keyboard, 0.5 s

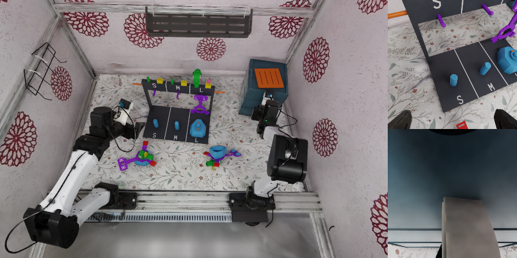R 354 854 586, 15 53 83, 98 0 -17, 13. L -242 746 443, 38 58 72, 89 -1 -46, 88. Camera 972, 1 88 48, 100 -2 0

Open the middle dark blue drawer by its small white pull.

R> a13 f6 s77 k1 x13 L> d9 r18 s14 i1 e3 x1
